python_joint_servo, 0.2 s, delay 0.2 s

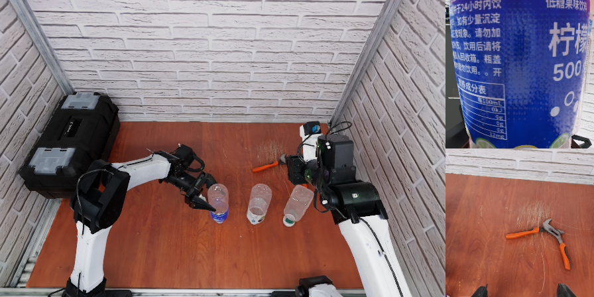R joints 9 58 71 -49 0 0, 303 -260 324, 80 12 -59, 15 -99 -1, 52. L joints -29 123 84 -45 81 -95, 268 -42 145, -47 -87 -14, 88 -48 2, 61. Camera -113 -48 891, 62 -1 -78, 0 -100 2
right.servo_j([0.160, 1.006, 1.237, -0.856, 0.002, 0.004])
right.gripper.move(0.052)
left.servo_j([-0.506, 2.147, 1.470, -0.778, 1.420, -1.656])
left.gripper.move(0.061)

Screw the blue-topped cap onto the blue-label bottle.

right.servo_j([0.161, 1.003, 1.241, -0.859, 0.003, 0.006])
right.gripper.move(0.053)
left.servo_j([-0.518, 2.156, 1.482, -0.800, 1.436, -1.646])
left.gripper.move(0.057)
